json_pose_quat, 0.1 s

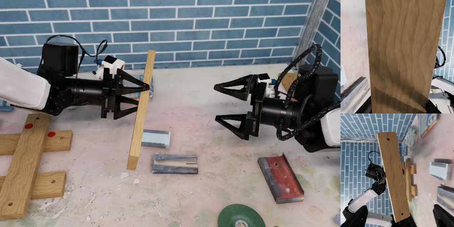R 354 -132 168, 40 91 -13, 1 -15 -99, 87. L 390 41 159, 11 -98 -17, -15 -19 97, 59. Camera -124 1 561, 75 -4 -66, -3 -100 3
{"right": {"position": [0.354, -0.132, 0.168], "rotation": [0.638, -0.742, 0.130, -0.159], "gripper": 0.087}, "left": {"position": [0.390, 0.041, 0.159], "rotation": [0.638, 0.764, -0.023, 0.092], "gripper": 0.059}}

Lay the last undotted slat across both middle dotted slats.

{"right": {"position": [0.365, -0.161, 0.160], "rotation": [0.589, -0.784, 0.114, -0.160], "gripper": 0.088}, "left": {"position": [0.378, 0.070, 0.163], "rotation": [0.604, 0.787, -0.099, 0.070], "gripper": 0.018}}
